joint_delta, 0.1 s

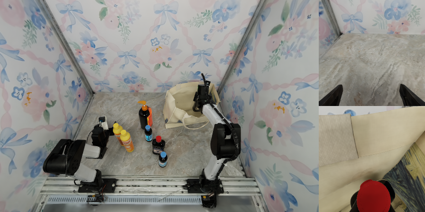R joints 2 103 81 -11 20 13, 524 -347 210, 79 -32 -52, -38 -93 0, 20. L joints -2 88 13 59 -8 -1, 362 311 93, 95 10 -29, 10 -100 -2, 92. Camera -126 -41 889, 63 0 -78, 0 -100 1

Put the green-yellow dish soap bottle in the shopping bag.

R500504498496502496480
